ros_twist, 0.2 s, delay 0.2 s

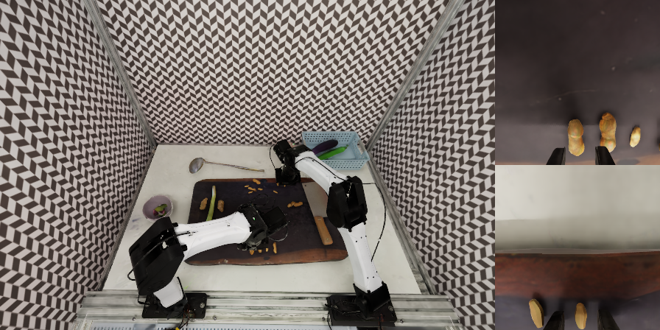R 463 -92 48, 17 0 -99, 2 -100 0, 26. L 187 56 82, 20 1 -98, 4 -100 0, 22. Camera -101 74 865, 63 0 -77, 1 -100 1

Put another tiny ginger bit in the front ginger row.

right_twist: {linear: {x: 0.000, y: 0.000, z: 0.000}, angular: {x: 0.00, y: 0.00, z: 0.00}}
right_gripper: {position: 0.026}
left_twist: {linear: {x: 0.000, y: 0.000, z: 0.000}, angular: {x: 0.00, y: 0.00, z: 0.00}}
left_gripper: {position: 0.021}
